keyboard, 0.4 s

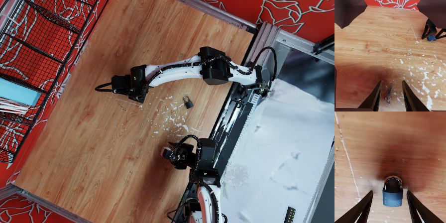R -120 859 165, -12 99 4, 31 0 95, 68. L 12 805 -94, -72 63 29, 33 -5 94, 44. Camera 872, 0 100 8, 100 0 0

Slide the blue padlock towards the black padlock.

L> d10 f8 s7 k1 e2 j1
